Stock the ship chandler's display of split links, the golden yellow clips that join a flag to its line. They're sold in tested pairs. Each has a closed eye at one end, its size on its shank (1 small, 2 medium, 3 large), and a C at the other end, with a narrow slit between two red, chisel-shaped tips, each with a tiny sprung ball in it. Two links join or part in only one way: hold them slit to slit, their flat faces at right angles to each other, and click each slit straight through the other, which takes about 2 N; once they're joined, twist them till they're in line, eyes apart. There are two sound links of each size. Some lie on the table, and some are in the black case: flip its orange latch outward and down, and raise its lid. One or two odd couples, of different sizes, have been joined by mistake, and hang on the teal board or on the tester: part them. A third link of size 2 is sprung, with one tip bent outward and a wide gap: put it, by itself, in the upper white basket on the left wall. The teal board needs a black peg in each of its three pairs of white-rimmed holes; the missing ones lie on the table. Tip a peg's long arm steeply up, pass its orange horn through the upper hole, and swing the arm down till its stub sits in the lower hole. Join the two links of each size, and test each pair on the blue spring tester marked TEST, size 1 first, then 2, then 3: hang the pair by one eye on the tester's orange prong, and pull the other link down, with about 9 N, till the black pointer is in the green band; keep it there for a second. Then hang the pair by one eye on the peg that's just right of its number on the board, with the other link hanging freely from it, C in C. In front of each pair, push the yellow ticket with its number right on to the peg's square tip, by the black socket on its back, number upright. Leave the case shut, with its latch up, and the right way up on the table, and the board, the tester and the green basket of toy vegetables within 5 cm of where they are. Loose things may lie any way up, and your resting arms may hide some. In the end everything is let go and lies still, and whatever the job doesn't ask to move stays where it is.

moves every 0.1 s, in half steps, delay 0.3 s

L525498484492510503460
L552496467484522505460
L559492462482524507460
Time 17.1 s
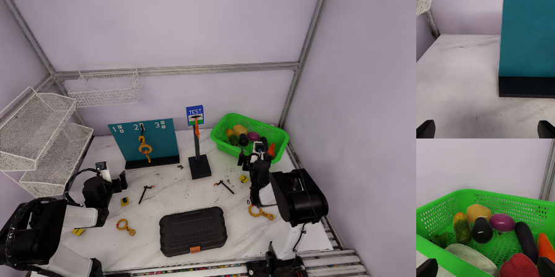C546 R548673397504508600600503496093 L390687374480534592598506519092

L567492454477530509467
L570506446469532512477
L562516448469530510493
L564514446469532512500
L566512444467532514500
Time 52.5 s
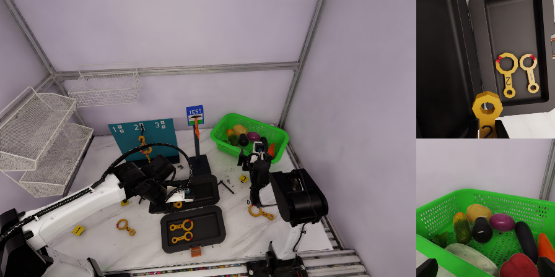C546 R548673397504509600600503496093 L462670330529595515505514401012

L403406540521446483490
L405404542521448483490
L407396544525448482490
L405388546527448482490
L405384542529450482490
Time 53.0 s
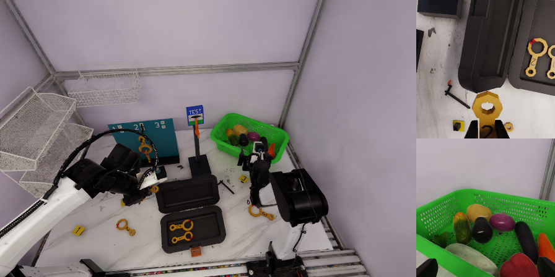C546 R548673397504509600600503496093 L443657336529590531539519410012

L405382542531450482490
L407384540531452482490
L407384538533452482490
L407382536533454482490
L407382538535454482490
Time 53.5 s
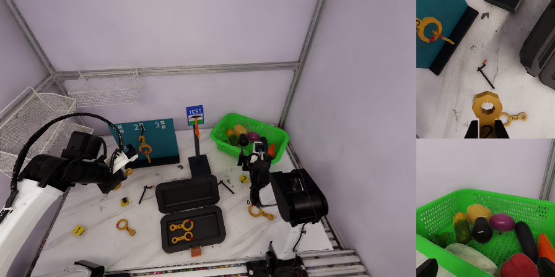C546 R548673397504509600600503496093 L423643343520585549568523431012

L407384540535456484490
L407388542535456486490
L407388542535456488490
L403384540537454488490
L401380540539454491490
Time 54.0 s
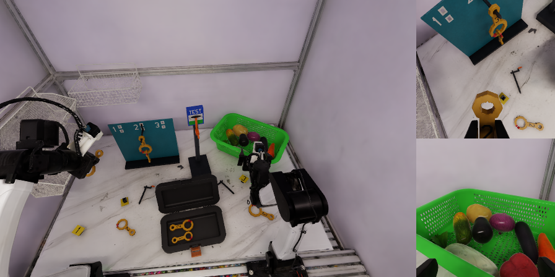C546 R548673397504509600600503496093 L403627349508576565588525460012

L399378538541454493490
L397378537541454493490
L393378537542452495490
L393398535540454495490
L398420533538456496490
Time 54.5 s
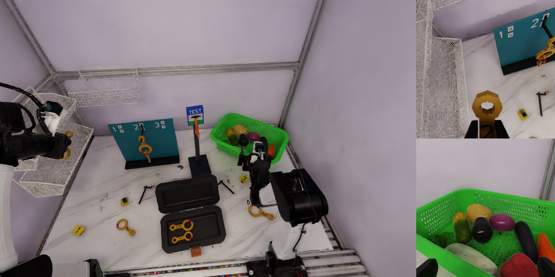C546 R548673397504509600600503496093 L384613355491567574597522492012

L410434528534462498490
L410440532536462498490
L404442534538462498490
L404442532538464500490
L402454534534462500490
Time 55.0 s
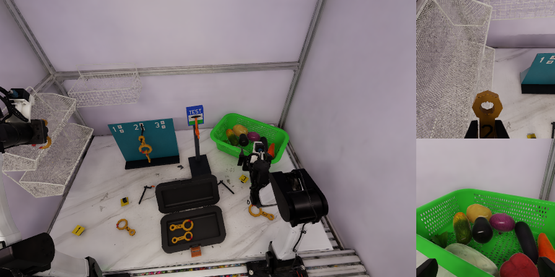C546 R548673397504509600600503496093 L368607361477562575597514519012

L399464536530462498490
L414462530528468500490
L428478525514474497490
L447486521502480496490
L463496518490488493490
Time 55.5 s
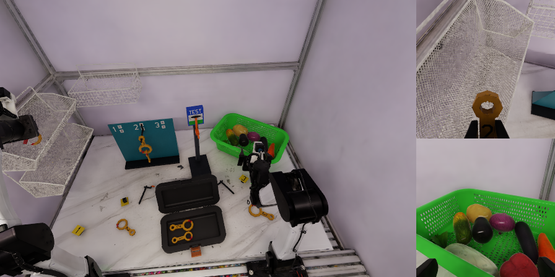C546 R548673397504509600600503496093 L353610366466559573592504539012

L475510508483492491490
L486506497486494493490
L493508491488494495490
L495504490494494500490
L490496493498496502490
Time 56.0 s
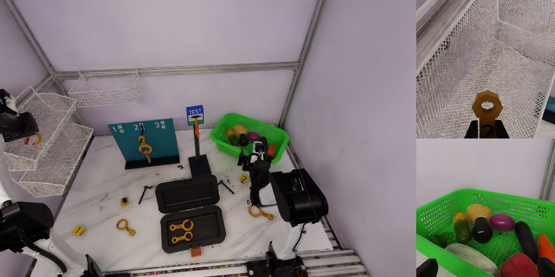C546 R548673397504509600600503496093 L346617372467569564589500546012

L486488499502496504490
L486490503504496504490
L486490505506496506490
L484484505508496507490
L484484505507496509490
